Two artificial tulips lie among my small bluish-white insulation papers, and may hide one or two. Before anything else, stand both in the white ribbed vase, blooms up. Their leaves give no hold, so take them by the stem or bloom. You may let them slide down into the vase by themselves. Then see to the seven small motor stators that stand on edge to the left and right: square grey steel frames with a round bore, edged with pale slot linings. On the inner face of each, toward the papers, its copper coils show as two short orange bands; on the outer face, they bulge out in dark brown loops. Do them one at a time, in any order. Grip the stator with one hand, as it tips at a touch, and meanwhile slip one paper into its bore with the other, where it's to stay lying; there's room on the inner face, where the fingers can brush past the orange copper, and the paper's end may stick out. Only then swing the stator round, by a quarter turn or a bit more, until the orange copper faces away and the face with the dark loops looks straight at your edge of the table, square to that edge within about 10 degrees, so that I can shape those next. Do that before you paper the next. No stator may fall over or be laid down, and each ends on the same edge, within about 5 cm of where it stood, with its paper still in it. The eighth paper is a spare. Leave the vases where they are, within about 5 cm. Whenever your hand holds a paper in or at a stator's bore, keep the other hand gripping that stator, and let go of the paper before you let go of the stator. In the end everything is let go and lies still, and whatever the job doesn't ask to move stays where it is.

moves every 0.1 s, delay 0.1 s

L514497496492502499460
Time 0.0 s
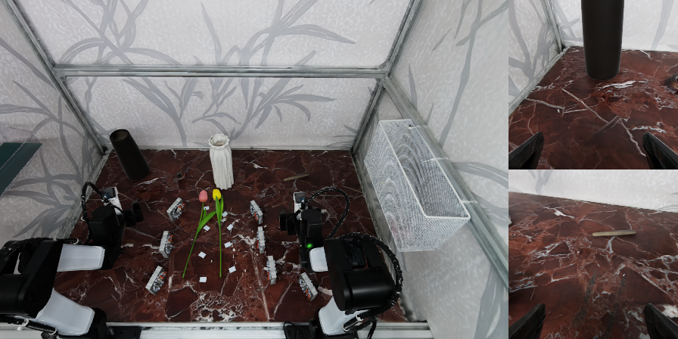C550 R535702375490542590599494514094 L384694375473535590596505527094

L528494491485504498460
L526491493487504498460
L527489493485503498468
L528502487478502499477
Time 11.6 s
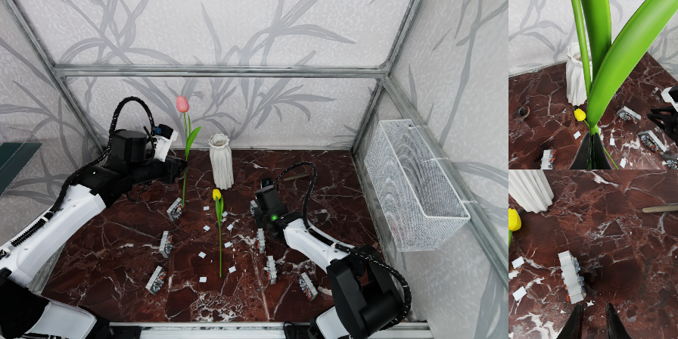C550 R509695366491576564599498515023 L449642378553553566584479450002

R472498490484504498500 L505426542527505488498
R483498491488504498500 L505435531524505490498
R495501490491505497500 L505440519521505491498
R494503486488504497500 L505435520523505491498
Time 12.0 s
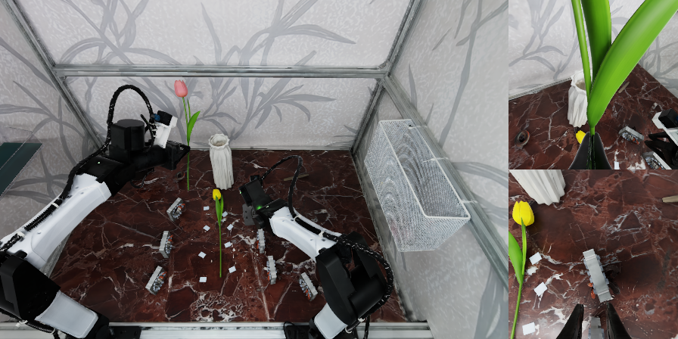C550 R501694365492583556599500515023 L450637388557543570582478446002

R482501486485504497500 L504428530526505489498
R482498491489503498500 L503433527524504490498
R481499488487503498500 L503433528524505490498
R491502486488503497500 L503436518522505491498
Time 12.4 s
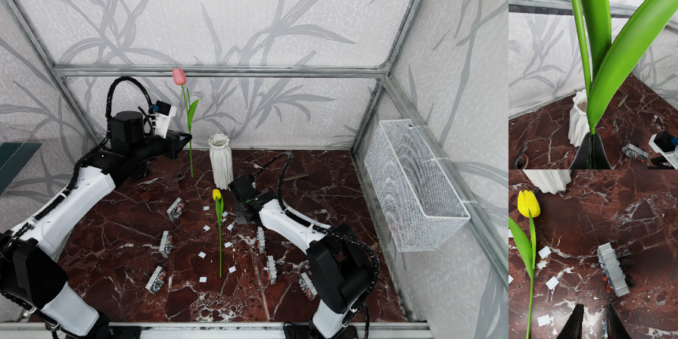C550 R494694364493588547599500513023 L450632397561534572579479443002

R482502485484503497500 L506431525524505490498
R474503481481502497500 L508432529525505489498
R472502480480502497500 L510432531525505489498
R471509476478502496500 L514440529523504490498
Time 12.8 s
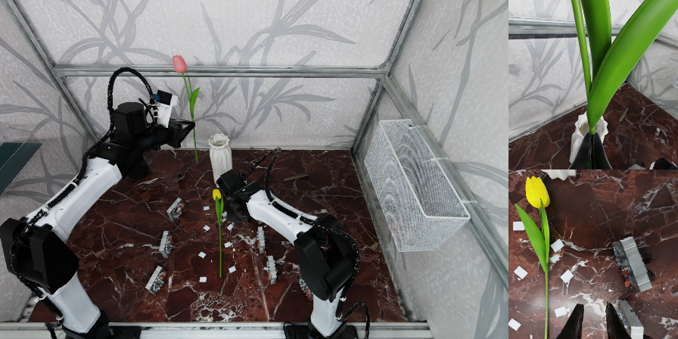C550 R485694363494593536599502513023 L453626407565522573576481438002

R473515473476503495500 L516445525521503491498
R476517474477503495500 L517446519520503492498
R482520475480503495500 L515447514518502492498
R490519476483503495500 L515449507517503493498
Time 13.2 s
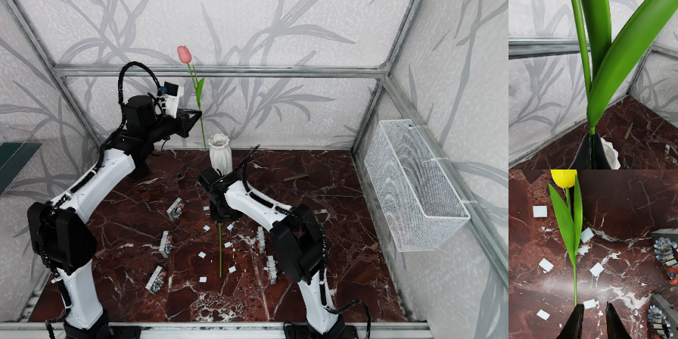C550 R474699359495598518599503512023 L457626416566516573575482436002

R494516480486503496500 L512449504516502493498
R495513484489502496500 L509451502515501494498
R496511486491502497500 L507452501515501494498
R497508488492501497500 L507453500514501494498
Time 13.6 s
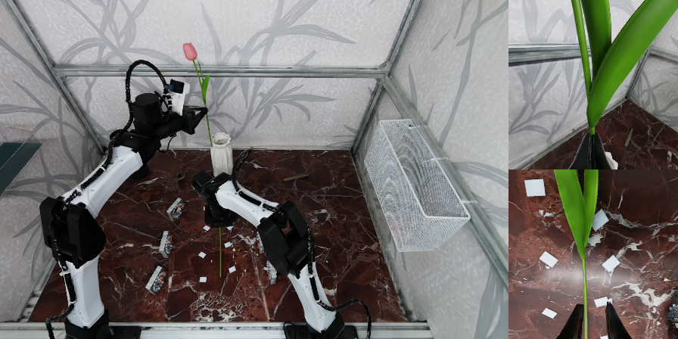C550 R471703356496599510599503510023 L461625419567513573574482435002

R498507489492501497500 L506454500514501494498
R498506490493501497500 L505454500514501494498
R498507489493501496500 L505454499514501494498
R499507488493501496500 L505454499514501494498
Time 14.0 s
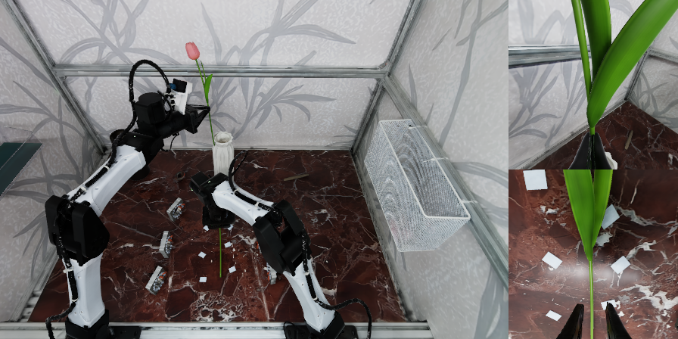C550 R469706355496600506600504509023 L462625420568512572573483434002

R500506489494500496500 L504454498513501495498
R502503490495500497500 L503453497513501495498
R504501491496501497500 L502454496513500495498
R504500492496501497500 L501455495512500495498
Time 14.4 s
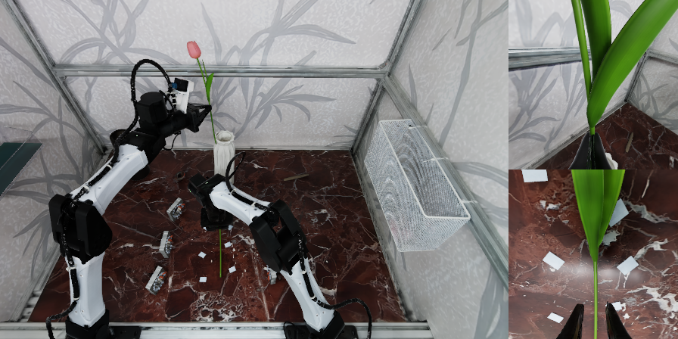C550 R467707355496600503600504509023 L463625421568511572573483434002

R504500492496501496500 L501456494512500495498
R504500492496500496500 L501457494512501495498
R504500493497500497500 L501460495511501495498
R504501494497500498500 L500468495509501496498
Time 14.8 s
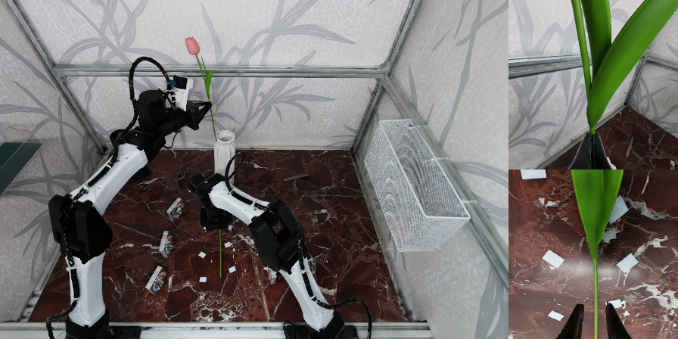C550 R468707354497600502600503509023 L463621421568507573573484433002

R503501496 L500480496506500498498
R502501498 L500492497
L500497497
L499498498
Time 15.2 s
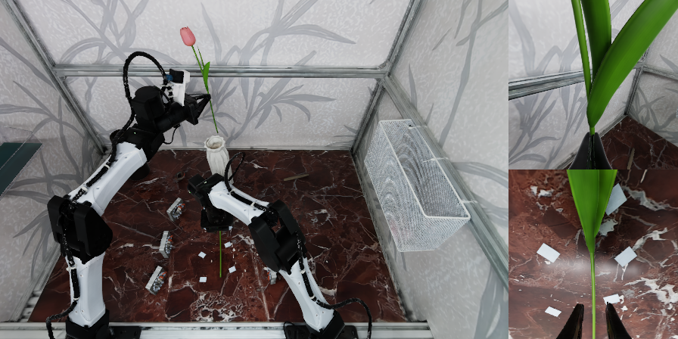C550 R468707352499600500600501509023 L464614421569500573572487432002

L499499498
L499499498
L499499498
L499499498
L498499498
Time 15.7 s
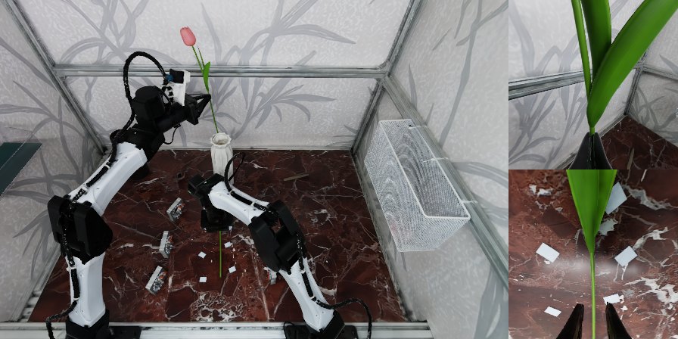C550 R468707352499600499600501509023 L464614421569500573572487432002

L499499498
L499499498
L499499499
hold
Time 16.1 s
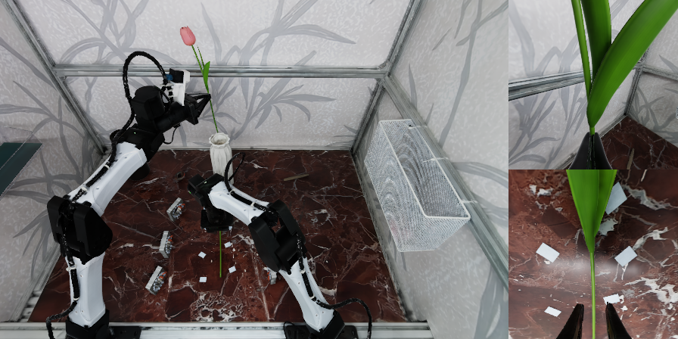C550 R468707352499600499600501509023 L464614420569499573572487432002

L499502500
L499503500
L499503500
L500503500
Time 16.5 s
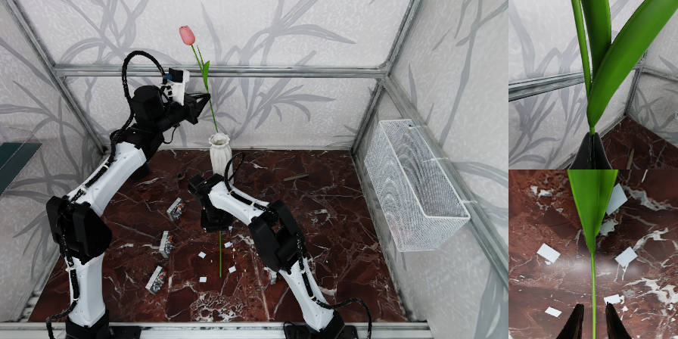C550 R468707352498600500600502509023 L464613420569499573572487432002

L500503501
L500503501
L500502501
L500502501
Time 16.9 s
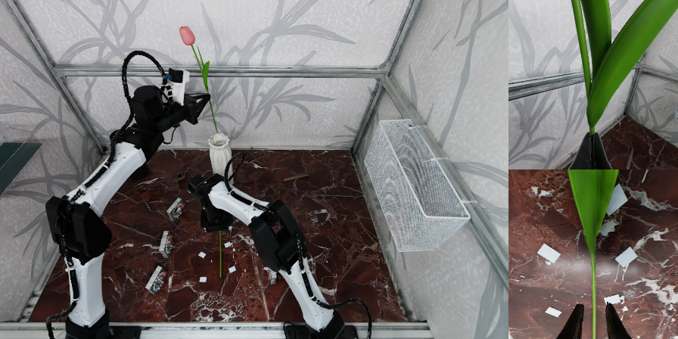C550 R468707352498600500600502509023 L464614420569500573572487432002

L500502501
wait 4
R500513498 L499508503
R499525496 L499515505
R500531495 L500522506
R499530497500499499500 L502522504
R496518499 L503523501504501499498
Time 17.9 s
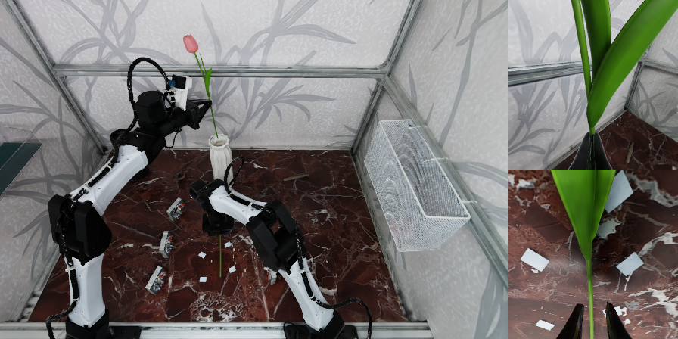C550 R469715351500600498600501509023 L464623421569504573572485433002

R495508500 L504524499505501498498
R497502499 L504522496506500498498
R498501499 L504514494507500498498
R498501499 L504504494508500497498
